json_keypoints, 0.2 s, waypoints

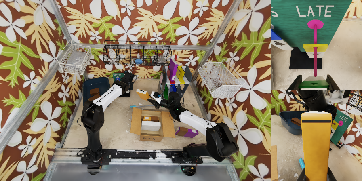R 340 -53 219, 50 83 -22, 85 -44 28, 25. L 485 120 193, 71 3 -71, 4 -100 0, 35. Camera -130 44 880, 63 0 -77, 1 -100 1
{"right": {"points": [279.1, -153.1, 245.1, 320.6, -43.0, 212.3, 358.9, -62.9, 224.9]}, "left": {"points": [400.0, 116.7, 277.9, 485.9, 92.7, 192.9, 483.6, 148.1, 193.0]}}

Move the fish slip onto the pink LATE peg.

{"right": {"points": [279.3, -153.1, 245.2, 331.3, -48.5, 215.9, 348.4, -57.3, 221.5]}, "left": {"points": [402.7, 114.8, 276.5, 489.4, 92.6, 192.7, 488.2, 143.0, 193.2]}}
